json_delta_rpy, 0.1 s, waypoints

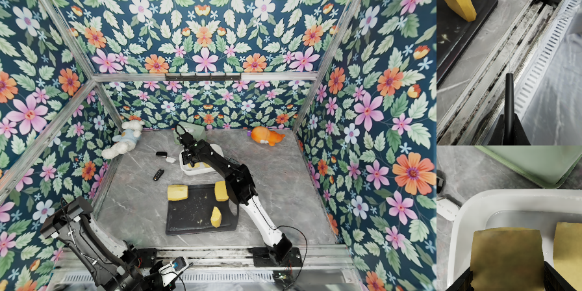R 459 84 70, 41 23 -88, 28 -95 -12, 68. L -58 85 92, 32 -57 -76, -87 -50 1, 9. Camera -112 -63 889, 63 0 -78, -1 -100 -1

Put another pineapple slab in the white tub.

{"right": {"position": {"x": 2.0, "y": -4.0, "z": -20.0}, "rotation": {"roll": -1.1, "pitch": 0.0, "yaw": -2.7}, "grip": 0.69}, "left": {"position": {"x": 0.0, "y": 0.2, "z": -0.7}, "rotation": {"roll": -0.1, "pitch": -0.2, "yaw": 0.3}, "grip": 0.01}}
